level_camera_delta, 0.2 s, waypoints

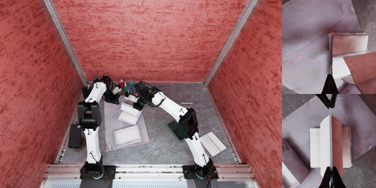R -35 757 501, -46 87 17, 38 3 92, 3. L -168 793 556, 39 92 4, 87 -35 -36, 0. Camera 891, 1 77 63, 100 -1 0

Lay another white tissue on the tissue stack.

R501531499499500499497 L500500500
